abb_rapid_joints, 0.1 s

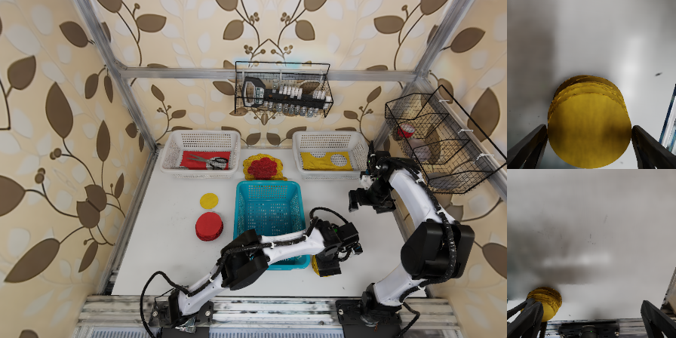R joints -6 97 85 -78 0 -1, 300 -332 151, -1 0 -100, -7 -100 0, 93. L joints -71 134 115 -57 4 14, 154 -186 52, 0 -25 -97, -100 -7 2, 81. Camera -99 76 900, 62 -1 -79, -1 -100 0
T_ROB_R: MoveAbsJ [-5.7,97.2,85.3,-78.4,0.2,-1.1], vmax, fine, tool0;
T_ROB_R: g_MoveTo 92.7;
T_ROB_L: MoveAbsJ [-70.9,134.2,114.8,-57.3,4.1,13.7], vmax, fine, tool0;
T_ROB_L: g_MoveTo 80.8;

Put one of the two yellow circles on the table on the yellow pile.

T_ROB_R: g_MoveTo 93.0;
T_ROB_L: MoveAbsJ [-71.1,133.5,114.4,-55.9,3.6,13.6], vmax, fine, tool0;
T_ROB_L: g_MoveTo 77.6;
